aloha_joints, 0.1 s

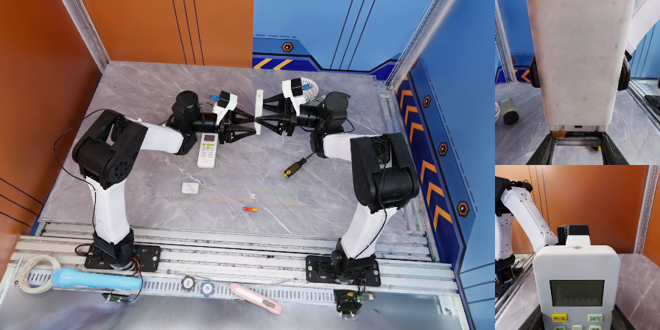R joints 13 106 53 69 -76 18, 348 -55 251, 0 100 7, 100 0 -1, 52. L joints -26 114 58 57 64 -2, 347 -31 191, 1 -100 0, -100 -1 2, 42. Camera -162 -40 842, 50 2 -86, 6 -100 1
[-0.453, 1.981, 1.010, 0.995, 1.110, -0.033, 0.46, 0.234, 1.842, 0.931, 1.201, -1.326, 0.307, 0.56]

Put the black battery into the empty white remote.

[-0.463, 1.992, 1.013, 1.007, 1.136, -0.039, 0.42, 0.239, 1.846, 0.931, 1.207, -1.326, 0.306, 0.13]
